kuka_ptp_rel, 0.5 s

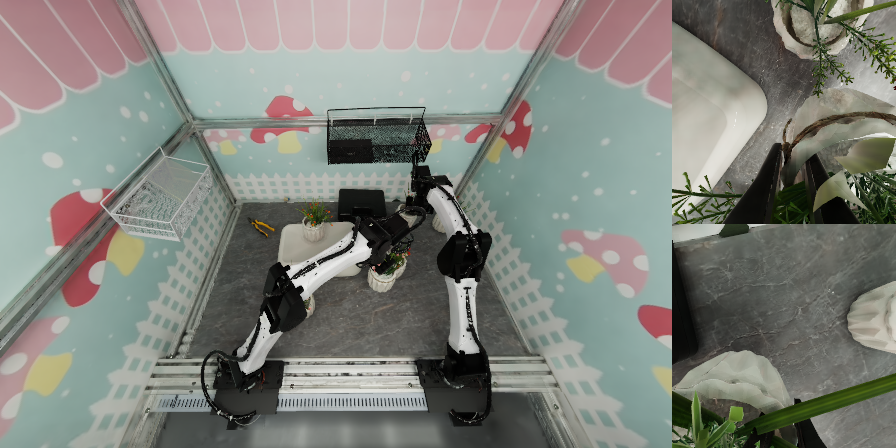R joints 4 141 142 -71 11 15, 550 -296 127, 35 -17 -92, -24 -97 9, 14. L joints -56 128 128 -72 -5 1, 298 -92 156, 25 -17 -95, -80 -60 -10, 13. Camera -56 44 796, 63 0 -77, -1 -100 0

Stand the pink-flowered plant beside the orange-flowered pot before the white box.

R: PTP_REL {A1 0.02, A2 0.26, A3 0.17, A4 -0.02, A5 -0.17, A6 0.07}
R: GRIP(0.0)
L: PTP_REL {A1 0.02, A2 -0.32, A3 -0.61, A4 0.47, A5 0.25, A6 0.03}
L: GRIP(0.0)
